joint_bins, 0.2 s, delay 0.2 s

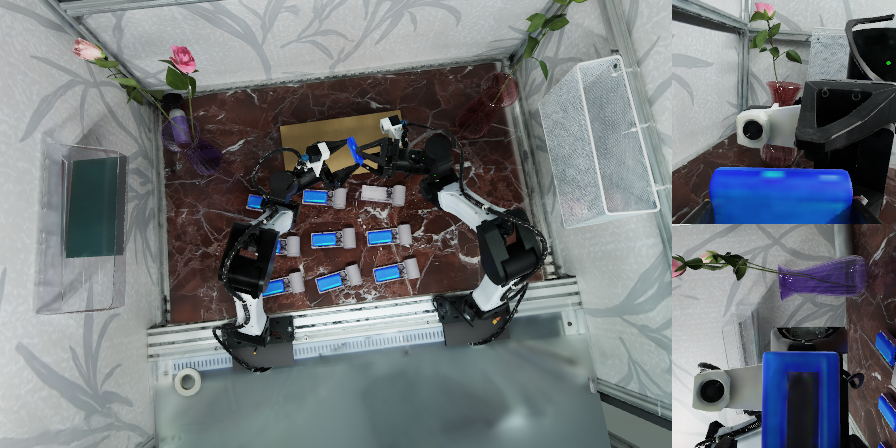R joints 18 112 61 47 -59 91, 414 -24 215, 23 97 -4, -9 -2 -100, 55. L joints -21 122 59 77 49 -16, 424 4 206, 32 -93 15, -95 -31 11, 68. Camera 108 72 1103, 16 -2 -99, -11 -99 0

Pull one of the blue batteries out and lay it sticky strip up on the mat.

128 128 128 128 128 128 146 128 128 128 128 128 128 149
